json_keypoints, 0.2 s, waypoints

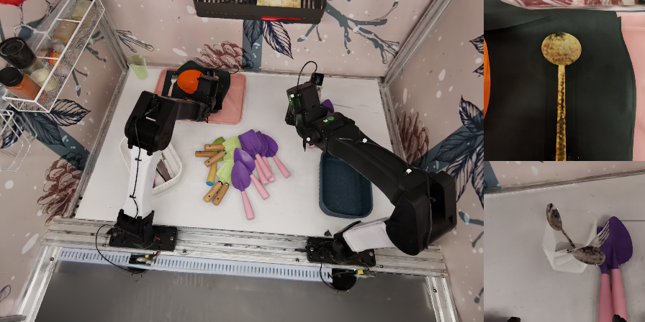R 382 -167 216, 79 -13 -60, -17 -99 -2, 55. L 581 162 21, 80 0 -60, -1 -100 -1, 6. Camera -131 -3 843, 45 2 -89, 7 -100 1
{"right": {"points": [287.2, -151.8, 288.6, 388.2, -129.8, 216.9, 375.3, -203.9, 215.6]}, "left": {"points": [485.3, 162.9, 93.8, 580.7, 149.5, 21.1, 581.0, 175.3, 21.3]}}

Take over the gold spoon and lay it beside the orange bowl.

{"right": {"points": [284.7, -152.8, 286.7, 388.2, -133.7, 217.5, 374.5, -208.7, 218.3]}, "left": {"points": [493.8, 163.9, 88.2, 591.4, 154.3, 18.2, 591.4, 174.3, 18.4]}}
